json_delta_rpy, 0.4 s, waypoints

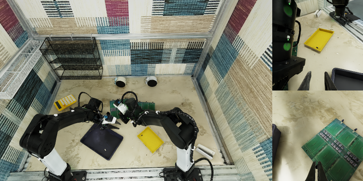R 351 35 66, 44 63 -64, 82 -57 0, 4. L 248 41 105, -20 -89 -41, -94 28 -17, 23. Camera -127 -61 884, 63 -1 -77, -3 -100 -1

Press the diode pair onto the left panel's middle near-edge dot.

{"right": {"position": {"x": 4.4, "y": 1.1, "z": -14.9}, "rotation": {"roll": -0.4, "pitch": 0.4, "yaw": -1.3}, "grip": 0.00}, "left": {"position": {"x": -13.0, "y": 11.6, "z": 7.1}, "rotation": {"roll": 4.5, "pitch": -3.3, "yaw": -2.5}, "grip": 0.20}}
